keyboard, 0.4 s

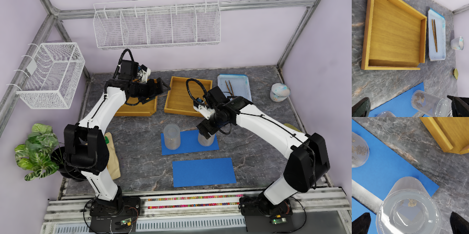R 123 753 427, -21 94 28, 73 -3 68, 91. L -84 687 561, 63 66 41, 74 -67 -7, 90. Camera 888, -2 85 53, 100 2 0

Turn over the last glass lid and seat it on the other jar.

R> d4 r38 w4 x1
